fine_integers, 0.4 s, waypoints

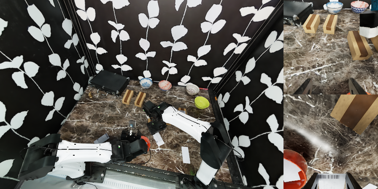R 243 -62 86, 0 0 -100, 49 -87 0, 40. L 221 71 125, 87 -5 -48, -6 -100 -2, 59. Camera -61 19 797, 64 2 -77, 7 -100 3
24274,-6202,8618,-30355,-7951,-73,3992,22120,7110,12548,26882,-980,15899,5936

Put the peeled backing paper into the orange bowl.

30882,-3378,11295,-31338,-2897,146,2758,22087,6860,12475,26882,-977,15908,5962
